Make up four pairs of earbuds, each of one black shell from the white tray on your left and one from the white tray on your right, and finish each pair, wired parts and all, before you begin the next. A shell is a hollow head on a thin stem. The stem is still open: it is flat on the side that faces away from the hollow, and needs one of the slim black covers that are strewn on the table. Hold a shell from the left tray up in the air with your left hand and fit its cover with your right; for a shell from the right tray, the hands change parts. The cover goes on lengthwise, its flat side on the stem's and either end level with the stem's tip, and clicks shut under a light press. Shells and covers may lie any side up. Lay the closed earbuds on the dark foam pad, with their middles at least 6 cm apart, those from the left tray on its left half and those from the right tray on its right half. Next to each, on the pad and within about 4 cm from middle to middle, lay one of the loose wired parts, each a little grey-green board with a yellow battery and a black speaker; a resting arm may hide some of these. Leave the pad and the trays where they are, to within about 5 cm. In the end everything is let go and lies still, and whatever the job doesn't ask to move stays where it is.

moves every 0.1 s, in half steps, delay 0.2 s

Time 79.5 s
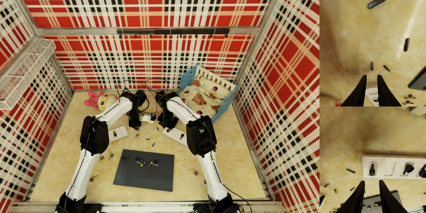C551 R510711380500600499587499451030 L466715386501600501511501401022

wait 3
R502492501 L503498503502498501500
R502484501500496500500 L507498505502496501500
R507474498500476500500 L509502505502492501500
R511466498500454500500 L511506504500492500500
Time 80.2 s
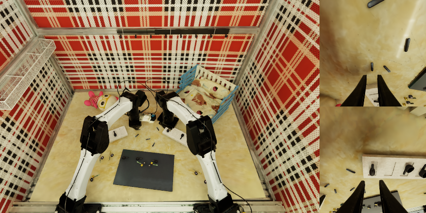C551 R510711380500600499587499451030 L466715386501600501511501401022

R522466497502420501500 L509514499499494502500
R530468498501392503500 L507520498
R538470495503366503500 L505526498
R539474491503350503500 L503532497
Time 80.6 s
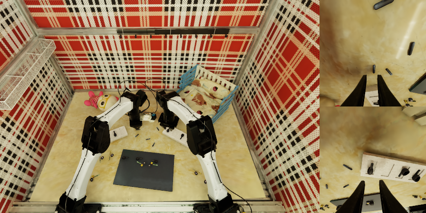C551 R512711379501600497596498473030 L466716387501600501515501401022

R539480491503340503500 L502536494
R535480498504334506500 L504532495
R534482500504330506500 L503522497
R534482500506330508500 L503514497
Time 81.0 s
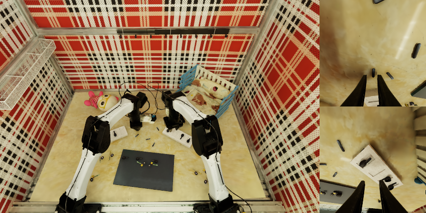C551 R519709376502600496592500539030 L466720387500600500516500401022

R533482497504330508500 L504510495
R532480499504330508500 L503510492
R530486498504330508500 L503510492
R531492496504330508500 L501510492
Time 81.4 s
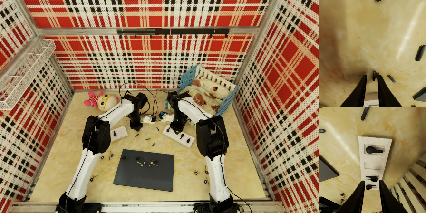C551 R526709375503600496536502593030 L466721387501600501516501401022

R525502494504348508500 L501504496
R522508499504366508500
R512506502504400508500
R505504504504426506500
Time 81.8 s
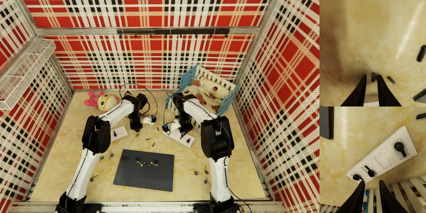C551 R532710374503600497462504593030 L466722387500600500516500401022

R499496504504454506500
R495490502504474506500
R495486502502486505500
R496484499502492505500
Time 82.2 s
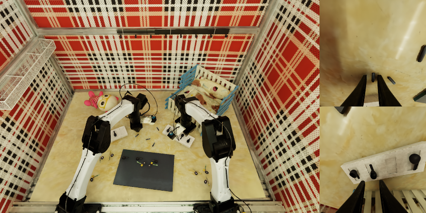C551 R534713374503600498433503574030 L466722387500600500516500401022

R496484499501494504500
R497484497501496504500
R497486497
R497490497
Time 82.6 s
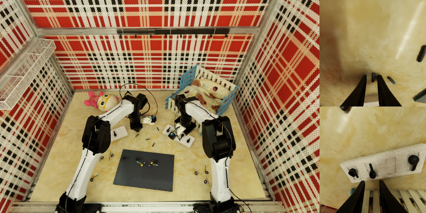C551 R534713375502600499430502571030 L466722387500600500516500401022

R497496497
R498500495
R498500495
hold
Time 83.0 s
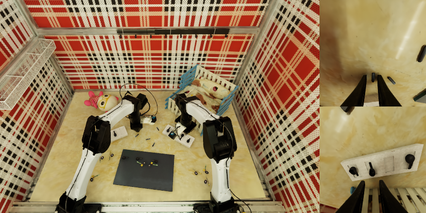C551 R534711375501600500429501571030 L466722387500600500516500401022

hold
hold
hold
hold
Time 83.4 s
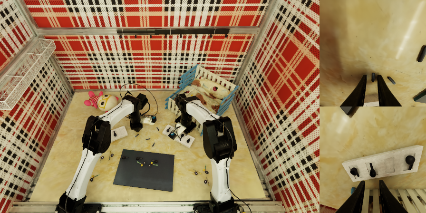C551 R534711374500600499429501571030 L466722387500600500516500401022

R499496502
R499492504
R499490504
R498490506
R499500504
R499508502
R499508502
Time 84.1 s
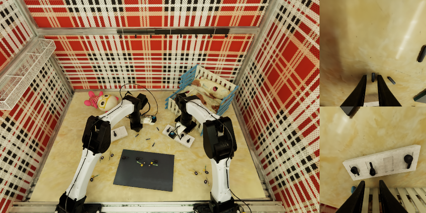C551 R534710374500600499429501571030 L466722387500600500516501401022

R499508502
R499508502
R499508502
R499508502 L495500502
R499508502 L495500502
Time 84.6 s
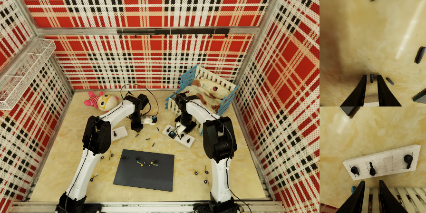C551 R534710374500600499429501571030 L467722386500600500515501401022

R500508500
R501508498
R501506498
R501506498
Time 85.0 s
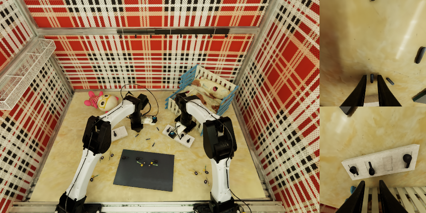C551 R533710375500600500429500571030 L467722386500600500515501401022

R501504498
R501504498
R501504498
hold
hold
R500498500
R500494500
R500494500
R500494500
R500498500
R501502498
hold
R500502500
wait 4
R500498500
R500494500
R502492501
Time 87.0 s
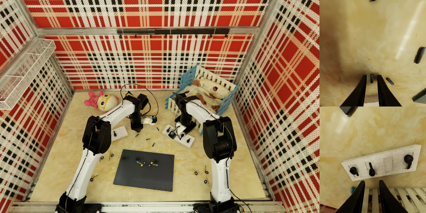C551 R533711375500600499429501571030 L467722386500600500515500401022

R502490501
R499496502
R499500502
hold
hold
hold
hold
hold
hold
R499496502
R499492502
R499492502
R499490502
R499496502
R499500502
hold
hold
hold
hold
hold
hold
R499496502
R500492500
R500490500
R502490501
R502496501
R500500500
hold
hold
hold
hold
hold
hold
R500496500
R500492500
R500490500
R500490500
R502494501
R502500501
hold
hold
hold
hold
hold
hold
R500496500
R500492500
R500490500
R500490500
R500494500
R500500500
hold
hold
hold
hold
hold
hold
R500494500
R500490500
R500490500
R500490500
R500494500
R500500500
hold
hold
hold
hold
hold
hold
R500496500
R500492500
R500490500
R500490500
R500496500
R500500500
hold
hold
hold
hold
hold
hold
R500496500
R502492501
R500492500
R500492500
R500496500
R500500500
hold
hold
hold
hold
hold
hold
R500496500
R500492500
R500492500
R500492500
R500496500
R500500500
hold
hold
hold
hold
hold
hold
R500496500
R500492500
R500492500
R500492500
R500496500
R500500500
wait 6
R500496500
R500492500
R500492500
R499492502
R499496502
R499500502
hold
hold
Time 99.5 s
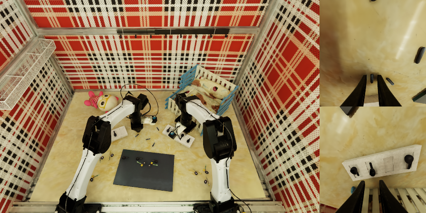C551 R534711375500600499429501571030 L467722386500600500515500401022

hold
hold
hold
hold
R500496500
R499492502
R499492502
R500492500
R500498500
R501502498
hold
R501502498
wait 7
R500498500
R500494500
R500492500
R500492500
R500496500
R500502500
hold
hold
hold
hold
hold
hold
R500496500
R500492500
R500490500
R500490500
R500496500
R500500500
hold
hold
hold
hold
hold
hold
R500496500
R500492500
R500490500
R500490500
R500496500
R500500500
hold
hold
hold
hold
hold
hold
R500496500
R500490500
R500490500
R500490500
R500494500
R500500500
hold
hold
hold
hold
hold
hold
R500496500
R500492500
R500490500
R500490500
R499494502
R499500502
hold
hold
hold
hold
hold
hold
R499496502
R499490502
R499490502
R499490502
R499494502
R499500502
hold
hold
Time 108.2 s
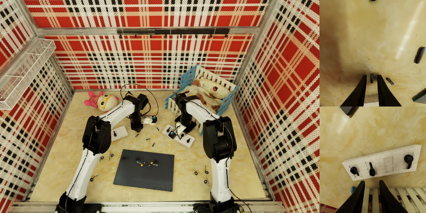C551 R534711375500600499429501571030 L467722386500600500515500401021

hold
hold
hold
hold
R500496500
R500492500
R500492500
R500492500
R500496500
R500500500
hold
hold
hold
hold
hold
hold
R500498500
R500492500
R500492500
R500492500
R500496500
R500502500
hold
hold
hold
hold
hold
hold
R500498500
R500494500
R500494500
R500494500
R500498500
R500502500
hold
hold
hold
hold
hold
hold
R500498500
R500494500
R500494500
R500492500
R500498500
R500502500
hold
hold
hold
hold
hold
hold
R500498500
R500494500
R500494500
R500492500
R500498500
R500502500
hold
hold
hold
hold
hold
hold
R501498498
R501494498
R501494498
R501492498
R501498498
R501502498
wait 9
R500496500
R500492500
R500490500
R500490500
R500494500
R500500500
hold
hold
hold
hold
hold
hold
R497494501
R499490502
R499490502
R499490502
R499494502
R499498502
hold
hold
hold
hold
hold
hold
R499496502
R499490502
R499490502
R500492500
R501502496
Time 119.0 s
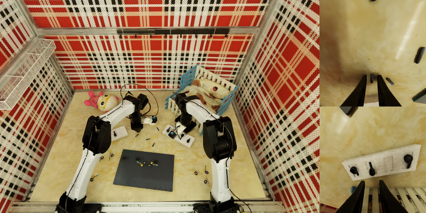C551 R533710375500600499429501571030 L467722386500600500515500401021

R501506496
R501506498
R501506498
R501506498
R501506498
R501506498
R501506498
R501506498
R501506498
R501506498
R501506498
hold
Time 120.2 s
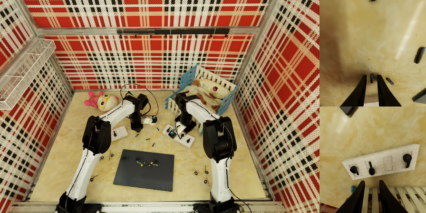C551 R533710375500600499429501571030 L467722386500600500515500401021

hold
hold
hold
R500496500
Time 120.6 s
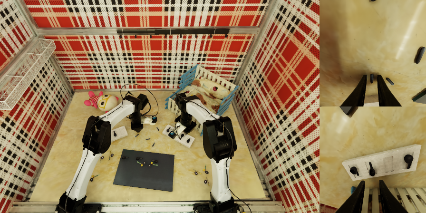C551 R534711375500600499429501571030 L467722386500600500515500401021

R498492499
R500492500
R500490500
R501496498
R500500500
hold
hold
hold
hold
hold
hold
R500496500
R500492500
R500492500
R500490500
R500496500
R500500500
hold
hold
hold
hold
hold
hold
R500496500
R500492500
R500492500
R500490500
R500496500
R500500500
hold
hold
hold
hold
hold
hold
R500496500
R500492500
R500492500
R500490500
R500496500
R500500500
hold
hold
hold
hold
hold
hold
R500496500
R500492500
R500492500
R500490500
R500496500
R500500500
hold
hold
hold
hold
hold
hold
R500496500
R500492500
R500492500
R500490500
R500496500
R500500500
hold
hold
hold
hold
hold
hold
R500496500
R500492500
R500492500
R500490500
R500496500
R500500500
hold
hold
hold
hold
hold
hold
R500496500
R500492500
R500492500
R500490500
R500496500
R500500500
hold
hold
hold
hold
hold
hold
R500496500
R500492500
R500492500
R498490499
R500496500
R500500500
hold
hold
hold
hold
hold
hold
R500496500
R500492500
R500492500
R500490500
R500496500
R500500500
hold
hold
hold
hold
hold
hold
R499496502
R500492500
R499490502
R499490502
R500494500
R499500502
hold
hold
hold
hold
hold
hold
R500496500
R499490502
R500490500
R500490500
R500496500
R499500502
hold
hold
hold
hold
hold
hold
R500496500
R500492500
R500490500
R500490500
R500494500
R500500500
hold
hold
hold
hold
hold
hold
R500496500
R500492500
R500492500
R500492500
R501496498
R501502498
hold
hold
hold
hold
hold
hold
R501498498
R501494498
R501494498
R501492498
R501498498
R501502498
hold
hold
hold
hold
hold
hold
R501498498
R501494498
R501492498
R500492500
R500496500
R501502498
hold
hold
hold
hold
hold
hold
R499494502
R499490502
R499490502
R499490502
R499494502
R499500502
hold
hold
hold
hold
hold
hold
R499494502
R499490502
R499490502
R499490502
R499494502
R499500502
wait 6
R499496502
R499492502
R499490502
R499490502
R500496500
R501502498
hold
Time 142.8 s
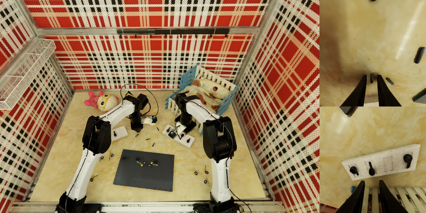C551 R533710375500600499429501571030 L467722386500600500515500401021

hold
R501504498
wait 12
R500496500
R500492500
R500492500
R500492500
R500496500
R500500500
hold
hold
hold
hold
hold
hold
R500496500
R500492500
R500492500
R500492500
R500496500
R499500502
hold
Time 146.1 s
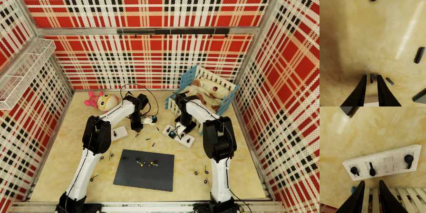C551 R534710375501600499429501571030 L467722386500600500515500401021

hold
hold
hold
hold
hold
R499496502
R499492502
R499492502
R499492502
R499496502
R500502500
hold
hold
hold
hold
hold
hold
R500498500
R500494500
R501494498
R501494498
R500498500
R500502500
hold
hold
hold
hold
hold
hold
R501498498
R501494498
R501494498
R501494498
R501498498
R501502498
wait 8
R499496502
R500492500
R500490500
R500490500
R500496500
R500500500
hold
hold
hold
hold
hold
hold
R500494500
R500490500
R500490500
R500490500
R500494500
R500500500
hold
hold
hold
hold
hold
hold
R500494500
R500490500
R499490502
R500490500
R500494500
R500500500
hold
hold
hold
hold
hold
hold
R499494502
R499490502
R500490500
R500490500
R500494500
R500500500
hold
hold
hold
hold
hold
hold
R500496500
R500492500
R500490500
R500490500
R500494500
R500500500
hold
hold
hold
hold
hold
hold
R500496500
R499492502
R499490502
R499490502
R499494502
R499500502
hold
hold
hold
hold
hold
hold
R499496502
R500490500
R500490500
R499490502
R499494502
R500500500
hold
hold
hold
hold
hold
hold
R499494502
R500492500
R499490502
R499490502
R499494502
R500500500
hold
hold
hold
hold
hold
hold
R499496502
R499492502
R500490500
R499490502
R500494500
R499500502
hold
hold
hold
hold
hold
hold
R499494502
R500490500
R500490500
R500490500
R500496500
R500500500
hold
hold
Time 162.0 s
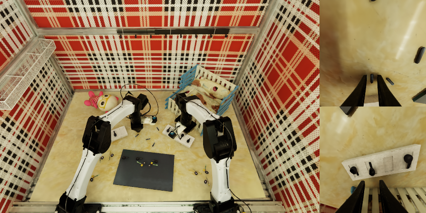C551 R534710375500600499429501571030 L467722386500600500515500401021

hold
hold
hold
hold
R501498498
R501494498
R501492498
R501492498
R500498500
R500502500
hold
hold
hold
hold
hold
hold
R500498500
R500494500
R500494500
R500494500
R500498500
R500504500
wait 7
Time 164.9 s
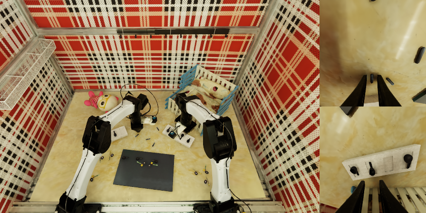C551 R534710375500600499429501571030 L467722386500600500515500401021

hold
hold
hold
hold
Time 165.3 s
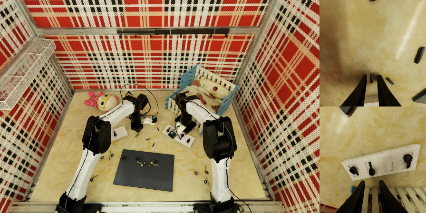C551 R533710375500600499429501571030 L467722386500600500515500401021

hold
R500496500
R500492500
R500492500
R500490500
R500496500
R500500500
hold
hold
hold
hold
hold
hold
R500496500
R500492500
R500492500
R500490500
R500496500
R500500500
hold
hold
hold
hold
hold
hold
R500496500
R500492500
R500492500
R500492500
R500496500
R500500500
hold
hold
hold
hold
hold
hold
R500496500
R500492500
R500492500
R500490500
R500496500
R500500500
hold
hold
hold
hold
hold
hold
R500496500
R500492500
R500492500
R500490500
R500496500
R500500500
hold
hold
hold
hold
hold
hold
R500496500
R500492500
R500492500
R500492500
R500496500
R500500500
hold
hold
hold
hold
hold
hold
R500496500
R500492500
R500492500
R500492500
R500496500
R500500500
hold
hold
hold
hold
hold
hold
R500496500
R500492500
R500492500
R500492500
R500496500
R500500500
hold
hold
hold
hold
hold
hold
R500496500
R500492500
R500492500
R500492500
R500496500
R500500500
hold
hold
hold
hold
hold
hold
R500496500
R500492500
R500492500
R500492500
R500496500
R500500500
hold
hold
hold
hold
hold
hold
R500496500
R500492500
R499492502
R499492502
R499496502
R499500502
hold
hold
hold
hold
hold
hold
R499496502
R499492502
R499492502
R499492502
R499496502
R499500502
hold
hold
hold
hold
hold
hold
R499496502
R499492502
R499492502
R499492502
R499496502
R500502500
hold
hold
hold
hold
hold
hold
R501498498
R501494498
R501492498
R501492498
R501496498
R501502498
hold
hold
hold
hold
hold
hold
R501498498
R501494498
R501492498
R501492498
R501496498
R501502498
hold
hold
hold
hold
hold
hold
R500496500
R500492500
R500492500
R500490500
R500496500
R500500500
hold
hold
hold
hold
hold
hold
R500496500
R500492500
R500492500
R500490500
R500496500
R500500500
hold
hold
hold
hold
hold
hold
R500496500
R500492500
R500492500
R500490500
R500496500
R500500500
hold
hold
hold
hold
hold
hold
R502496501
R500492500
R500492500
R500490500
R500496500
R500500500
hold
hold
hold
hold
hold
hold
R499496502
R499492502
R500492500
R500490500
R500496500
R499500502
hold
hold
hold
hold
hold
hold
R499496502
R500492500
R500492500
R500490500
R499496502
R500500500
hold
hold
hold
hold
hold
hold
R499496502
R499492502
R499492502
R500492500
R500496500
R499500502
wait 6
R500496500
R500492500
R500492500
R500492500
R500498500
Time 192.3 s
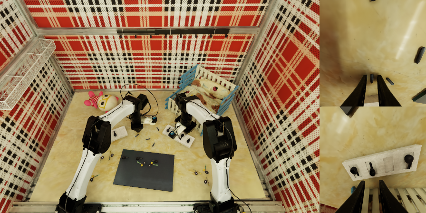C551 R534711375500600499429501571030 L467722386500600500515500401021

R501502498
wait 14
R501498498
R501494498
R501494498
R501494498
R501498498
R501502498
hold
hold
hold
hold
hold
hold
hold
hold
hold
R499496502
R499492502
R499492502
R499492502
R499496502
R499500502
hold
hold
hold
hold
hold
hold
R499496502
R499492502
R499492502
R499492502
R499496502
R499500502
hold
hold
hold
hold
hold
hold
R501496503
R501492503
R499492502
R499492502
R499496502
R499500502
hold
hold
hold
hold
hold
hold
R499496502
R499492502
R499492502
R499492502
R501498498
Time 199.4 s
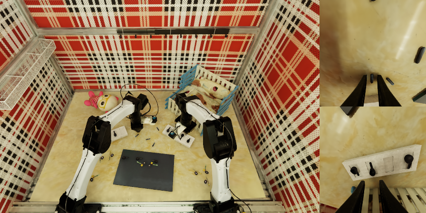C551 R534710375500600499429501571030 L467722386500600500515500401021

R501504498
R501504498
R501504498
R501504498
R501504498
R501504498
R501504498
R501504498
R501504498
R501504496
R501504496
R501504496
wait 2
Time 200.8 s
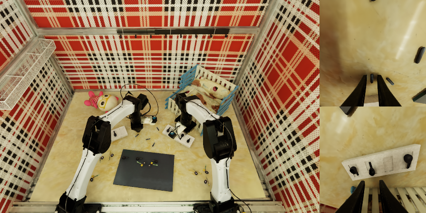C551 R534710375500600499429501571030 L467722386500600500515500401021

hold
R500496500
R500492500
R500490500
R500490500
R500494500
R500500500
hold
hold
hold
hold
hold
hold
R500496500
R500492500
R500490500
R500490500
R500494500
R500500500
hold
hold
hold
hold
hold
hold
R500496500
R500492500
R500490500
R500490500
R500494500
R500500500
hold
hold
hold
hold
hold
hold
R500496500
R500492500
R500490500
R500490500
R500496500
R500500500
hold
hold
hold
hold
hold
hold
R500496500
R500492500
R500490500
R500490500
R500494500
R499500502
hold
hold
hold
hold
hold
hold
R500496500
R500492500
R500490500
R500490500
R500494500
R500500500
hold
hold
hold
hold
hold
hold
R500496500
R500492500
R500490500
R500490500
R500496500
R500500500
hold
hold
hold
hold
hold
hold
R500496500
R500492500
R500492500
R500490500
R500496500
R500500500
hold
hold
hold
hold
hold
hold
R500496500
R500492500
R500492500
R500490500
R500496500
R500500500
hold
hold
hold
hold
hold
hold
R500496500
R500492500
R500492500
R500490500
R500496500
R500500500
hold
hold
hold
hold
hold
hold
R500496500
R500492500
R500492500
R500492500
R500496500
R500500500
hold
hold
hold
hold
hold
hold
R500496500
R500492500
R500492500
R500490500
R500496500
R500500500
hold
hold
hold
hold
hold
hold
R500496500
R500492500
R500492500
R500492500
R500496500
R500500500
hold
hold
hold
hold
hold
hold
R498496499
R500492500
R500492500
R500490500
R500496500
R500500500
hold
hold
hold
hold
hold
hold
R500496500
R500492500
R500492500
R500490500
R500496500
R500500500
hold
hold
hold
hold
hold
hold
R500496500
R500492500
R500492500
R500490500
R500496500
R500500500
hold
hold
hold
hold
hold
hold
R500496500
R500492500
R500492500
R500492500
R500496500
R500500500
hold
hold
hold
hold
hold
hold
R500496500
R500492500
R499492502
R500492500
R499496502
R499500502
hold
hold
hold
hold
hold
hold
R499496502
R499492502
R499492502
R499492502
R499496502
R499500502
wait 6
R499496502
R499492502
R499492502
R499492502
R501498498
R501504498
R501504498
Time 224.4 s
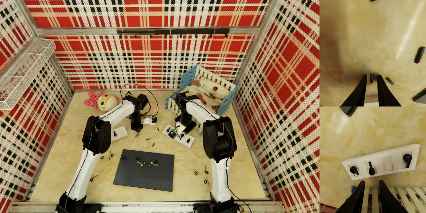C551 R533710375500600499429501571030 L467722386500600500515500401021

R501504498
R501504498
R501504498
R501504498
R501504498
R501504498
R501504498
R501504498
R501504498
R501504498
R501504498
R501504498
hold
hold
hold
R500498500
R500494500
R500492500
R500492500
R500496500
R500502500
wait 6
R501496498
R500492500
R501492498
R501492498
R501496498
R501502498
hold
hold
hold
hold
hold
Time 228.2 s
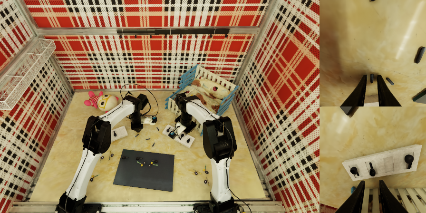C551 R534711374501600499429501571030 L467722386500600500515500401021

hold
R500494500
R500490500
R500490500
R499490502
R500494500
R499498502
hold
R500500500
hold
hold
hold
hold
R500494500
R500490500
R500490500
R500490500
R500494500
R500500500
hold
hold
hold
hold
hold
hold
R500496500
R500490500
R500490500
R500490500
R499494502
R499500502
hold
hold
hold
hold
hold
hold
R499494502
R499490502
R499490502
R499490502
R500496500
R501502498
hold
hold
hold
hold
hold
hold
hold
R501498498
R501494498
R500494500
R501494498
R501498498
R501502498
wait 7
R499496502
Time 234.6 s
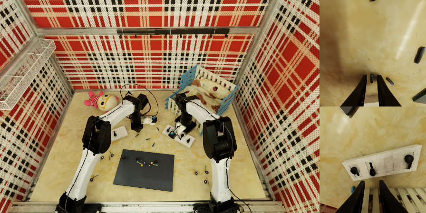C551 R534710375500600499429501571030 L467722386500600500515500401021

R499492502
R499492502
R499490502
R499496502
R499500502
hold
hold
hold
hold
hold
hold
R499496502
R499492502
R499492502
R499490502
R499496502
R499500502
hold
hold
hold
hold
hold
hold
R499496502
R499492502
R500492500
R500490500
R500496500
R500500500
hold
hold
hold
hold
hold
hold
R502496501
R502492501
R500492500
R500492500
R500496500
R500500500
hold
hold
hold
hold
hold
hold
R500496500
R500492500
R500492500
R500492500
R500496500
R500500500
hold
hold
hold
hold
hold
hold
R500498500
R500494500
R500492500
R500492500
R500498500
R501502498
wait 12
R501498498
R500494500
R500492500
R500492500
R500496500
R500502500
hold
hold
hold
hold
hold
hold
R499496502
R500492500
R500492500
R500490500
R500496500
R500500500
hold
hold
hold
hold
hold
hold
R499496502
R499492502
R500492500
R500490500
R500496500
R500500500
hold
hold
hold
hold
hold
hold
R500496500
R500492500
R500490500
R500490500
R499494502
R500500500
hold
hold
hold
hold
hold
hold
R500496500
R500492500
R500490500
R500490500
R500494500
R500500500
hold
hold
hold
hold
hold
hold
R500496500
R499490502
R499490502
R499490502
R499494502
R499500502
hold
hold
hold
hold
hold
hold
R499494502
R499490502
R499490502
R500492500
R501498498
R501504498
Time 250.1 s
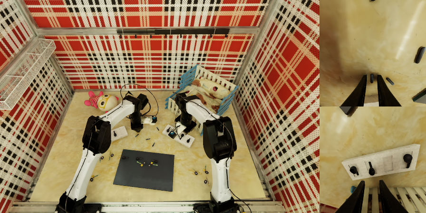C551 R533710375500600499429501571030 L467722386500600500515500401021

R501504498
R501504498
R501504498
R501504498
R501504498
R501504498
R501504498
R501504498
R501504498
R501504498
hold
hold
hold
hold
hold
R500496500
R501492498
R501492498
R500492500
R501496498
R500500500
hold
hold
hold
hold
hold
hold
R500496500
R500492500
R500492500
R500492500
R500496500
R500500500
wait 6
R500496500
R500492500
R500492500
R500492500
R499496502
R499500502
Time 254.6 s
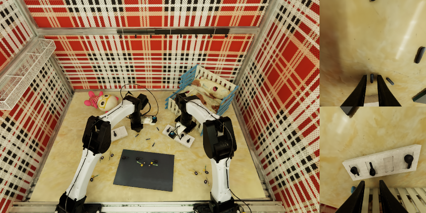C551 R534710374501600499429501571030 L467722386500600500515500401021

hold
hold
hold
hold
hold
hold
R499498502
R499494502
R499492502
R499492502
R499496502
R499502502
hold
hold
hold
hold
hold
hold
hold
hold
R501498498
R501494498
R501492498
R501492498
R501496498
R501502498
hold
hold
hold
hold
hold
hold
R501498498
R501494498
R501492498
R501492498
R501496498
R501502498
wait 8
R500496500
R500492500
R500492500
R500490500
R500496500
R500500500
hold
hold
hold
hold
hold
hold
R500496500
R500492500
R500492500
R500490500
R500496500
R500500500
hold
hold
hold
hold
hold
hold
R500496500
R500492500
R500492500
R500490500
R500496500
R500500500
hold
hold
hold
hold
hold
hold
R500496500
R500492500
R500492500
R500490500
R500496500
R500500500
hold
hold
hold
hold
hold
hold
R500496500
R500492500
R500492500
R500490500
R500496500
R500500500
hold
hold
hold
hold
hold
hold
R500496500
R500492500
R500492500
R500490500
R500496500
R500500500
hold
hold
hold
hold
hold
hold
R500496500
R500492500
R500492500
R500490500
R500496500
R500500500
hold
hold
hold
hold
hold
hold
R500496500
R500492500
R500490500
R500490500
R500496500
R500500500
hold
hold
hold
hold
hold
hold
R500496500
R500492500
R500492500
R500490500
R500496500
R500500500
hold
hold
hold
hold
hold
hold
R499496502
R499492502
R500490500
R500490500
R500496500
R499500502
hold
hold
hold
hold
hold
hold
R500496500
R500492500
R500490500
R500490500
R500494500
R500500500
hold
hold
hold
hold
hold
hold
R500496500
R500492500
R500490500
R500490500
R500494500
R500500500
hold
hold
hold
hold
hold
hold
R500496500
R500492500
R500490500
R500490500
R500494500
R500500500
hold
hold
hold
hold
hold
hold
R500496500
R500492500
R500490500
R500490500
R500494500
R500500500
hold
hold
hold
hold
hold
hold
R500496500
R500492500
R500490500
R500490500
R500494500
R500500500
hold
hold
hold
hold
hold
hold
R500496500
R500492500
R500490500
R500490500
R500494500
R500500500
hold
hold
hold
hold
hold
hold
R500496500
R500492500
R500490500
R500490500
R500496500
R500500500
hold
hold
hold
hold
hold
hold
R500496500
R500492500
R500490500
R500490500
R500496500
R500500500
hold
hold
hold
hold
hold
hold
R500496500
R500492500
R500490500
R500490500
R500496500
R500500500
hold
hold
hold
hold
hold
hold
R500496500
R500492500
R500490500
R500490500
R500496500
R500500500
hold
hold
hold
hold
hold
hold
R500496500
R500492500
R500492500
R500490500
R500496500
R500500500
hold
hold
hold
hold
hold
hold
R500496500
R500492500
R500492500
R500490500
R500496500
R500500500
hold
hold
hold
hold
hold
hold
R500496500
R500492500
R500492500
R500490500
R500496500
R500500500
hold
hold
hold
hold
hold
hold
R500496500
R500492500
R500492500
R500490500
R500496500
R500500500
hold
hold
hold
hold
hold
hold
R500496500
R500492500
R500492500
R500490500
R500496500
R500500500
hold
hold
hold
hold
hold
hold
R500496500
R500492500
R500492500
R500490500
R500496500
R498500499
hold
hold
hold
hold
hold
hold
R500496500
R500492500
R502492501
R500490500
R500496500
R500500500
hold
hold
hold
hold
hold
hold
R500496500
R500492500
R500492500
R500492500
R500496500
R500500500
hold
hold
hold
hold
hold
hold
R500496500
R500492500
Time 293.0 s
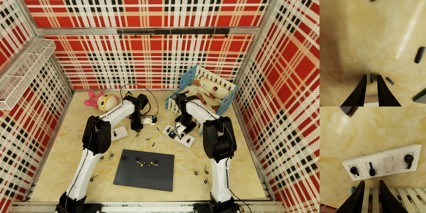C551 R534711375501600499429501571030 L467722386500600500515500401021

R500492500
R500492500
R499496502
R499500502
hold
hold
hold
hold
hold
hold
R499496502
R499492502
R499492502
R499492502
R500498500
R500502500
hold
hold
hold
hold
hold
hold
R500498500
R500494500
R500494500
R500494500
R500498500
R500502500
hold
hold
hold
hold
hold
hold
hold
R500498500
R500494500
R500494500
R500494500
R500498500
R500502500
hold
hold
hold
hold
hold
hold
R500498500
R500494500
R500494500
R500494500
R500498500
R500502500
hold
hold
hold
hold
hold
hold
R500498500
R500494500
R500494500
R500494500
R500498500
R500502500
hold
hold
hold
hold
hold
hold
R501498498
R501494498
R501494498
R501494498
R501498498
R501502498
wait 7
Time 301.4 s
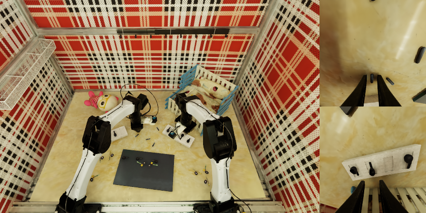C551 R534711375500600499429501571030 L467722386500600500515500401021

hold
R500496500
R500492500
R500492500
R500490500
R500496500
R500500500
hold
hold
hold
hold
hold
hold
R499496502
R499492502
R499492502
R499490502
R500496500
R499500502
hold
hold
hold
hold
hold
hold
R499496502
R500492500
R500490500
R500490500
R500496500
R500500500
hold
hold
hold
hold
hold
hold
R500496500
R500492500
R500492500
R500490500
R499496502
R500500500
hold
hold
hold
hold
hold
hold
R500496500
R500492500
R500492500
R500490500
R500496500
R500500500
hold
hold
hold
hold
hold
hold
R500496500
R500492500
R500492500
R500490500
R500496500
R500500500
hold
hold
hold
hold
hold
hold
R500496500
R500492500
R500492500
R500490500
R500496500
R500500500
hold
hold
hold
hold
hold
hold
R500496500
R500492500
R500492500
R500490500
R500496500
R500500500
hold
hold
hold
hold
hold
hold
R500496500
R500492500
R500492500
R500490500
R500496500
R500500500
hold
hold
hold
hold
hold
hold
R500496500
R500492500
R500492500
R500490500
R500496500
R500500500
hold
hold
hold
hold
hold
hold
R500496500
R500492500
R500492500
R500490500
R500496500
R500500500
hold
hold
hold
hold
hold
hold
R500496500
R500492500
R500492500
R500490500
R500496500
R500500500
hold
hold
hold
hold
hold
hold
R500496500
R500492500
R500492500
R500492500
R500496500
R500500500
hold
hold
hold
hold
hold
hold
R499496502
R499492502
R499492502
R499492502
R499496502
R499500502
hold
hold
hold
hold
hold
hold
R499498502
R499494502
R499492502
R499492502
R499498502
R499502502
hold
hold
hold
hold
hold
hold
R500498500
R500494500
R500494500
R500492500
R500498500
R500502500
hold
hold
hold
hold
hold
hold
R500498500
R501494498
R501492498
R501492498
R501498498
R500502500
hold
hold
hold
hold
hold
hold
R501498498
R500494500
R501492498
R500492500
R501496498
R500502500
hold
hold
hold
hold
hold
hold
R501498498
R501494498
R501492498
R501492498
R501496498
R501502498
hold
hold
hold
hold
hold
hold
R501498498
R501494498
R501492498
R501492498
R501496498
R501502498
hold
hold
hold
hold
hold
hold
R501498498
R500492500
R500492500
R500492500
R500496500
R500500500
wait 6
R500496500
R500492500
R500492500
R500492500
R499496502
R499500502
hold
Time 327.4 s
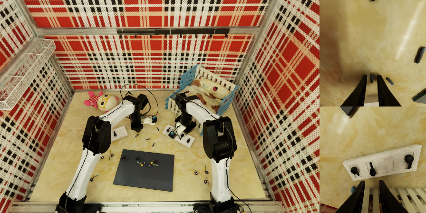C551 R534710374501600499429501571030 L467722386500600500515500401021

hold
hold
hold
hold
hold
R499496502
R499492502
R499492502
R499492502
R499496502
R499500502
hold
hold
hold
hold
hold
hold
R499496502
R499492502
R499492502
R499492502
R499496502
R500502500
hold
hold
hold
hold
hold
hold
R501498498
R501492498
R501492498
R501492498
R501496498
R501502498
hold
hold
hold
hold
hold
hold
R501498498
R501492498
R501492498
R501492498
R501496498
R500502500
hold
hold
hold
hold
hold
hold
R500496500
R500492500
R500492500
R500492500
R500496500
R500502500
hold
hold
hold
hold
hold
hold
R500498500
R500492500
R500492500
R500492500
R500496500
R500502500
hold
hold
hold
hold
hold
hold
R500498500
R500492500
R500492500
R500492500
R500496500
R500502500
hold
hold
hold
hold
hold
hold
R500496500
R500492500
R500492500
R500490500
R500496500
R500500500
hold
hold
hold
hold
hold
hold
R500496500
R500492500
R500492500
R500490500
R500496500
R500500500
hold
hold
hold
hold
hold
hold
R500496500
R500492500
R500492500
R500490500
R500496500
R500500500
hold
hold
hold
hold
hold
hold
R500496500
R500492500
R500492500
R500490500
R500496500
R500500500
hold
hold
hold
hold
hold
hold
R500496500
R500492500
R500492500
R500490500
R500496500
R500500500
hold
hold
hold
hold
hold
hold
R500496500
R500492500
R500492500
R500490500
R500496500
R500500500
hold
hold
hold
hold
hold
hold
R500496500
R500492500
R500492500
R500492500
R500496500
R500500500
hold
hold
hold
hold
hold
hold
R499496502
R499492502
R500492500
R499492502
R499496502
R499500502
hold
hold
hold
hold
hold
hold
R499496502
R499492502
R499492502
R499492502
R499496502
R499500502
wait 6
R500498500
R500494500
R500492500
R500492500
R500498500
R501504498
R501506496
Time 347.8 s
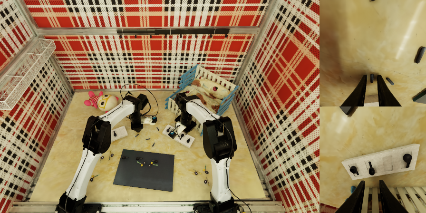C551 R533710375500600499429501571030 L467722386500600500515500401021

R501504498
R501504498
R501504498
R501504498
R501504498
R501504498
R501504498
R501504498
R501504498
R501504498
R501504498
R501504498
R501504498
R499504497
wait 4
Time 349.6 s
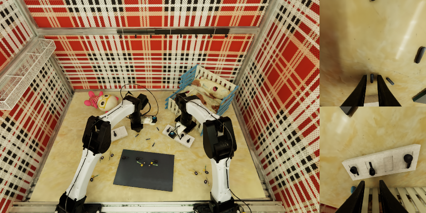C551 R534710375500600499429501571030 L467722386500600500515500401021

R500498500
R501492498
R501492498
R501492498
R501496498
R500502500
hold
hold
hold
hold
hold
hold
R500498500
R500492500
R501492498
R501492498
R500496500
R500502500
hold
hold
hold
hold
hold
hold
R500496500
R500492500
R500492500
R500490500
R500496500
R500500500
hold
hold
hold
hold
hold
hold
R500496500
R500492500
R500492500
R500490500
R500496500
R500500500
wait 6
R497500497
R495500496
R492502493
R491502495
R491508497
R490510499
R491518501
